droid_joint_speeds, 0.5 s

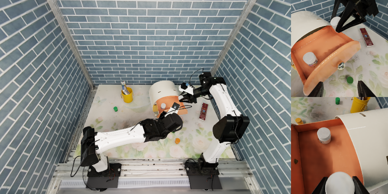R joints -1 104 108 -81 -46 -79, 371 -192 266, 16 72 -68, 99 -15 7, 33. L joints -72 93 85 -28 -35 -21, 225 -104 283, 74 -46 -49, -55 -83 -4, 48. Camera -128 59 881, 64 -2 -77, -1 -100 1

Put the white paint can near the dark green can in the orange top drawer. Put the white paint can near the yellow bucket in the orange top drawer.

[0.04, -0.03, -0.29, 0.30, 0.01, 0.06, 0.80, -0.24, 0.49, 0.11, 0.21, -0.82, -0.42, 0.37]
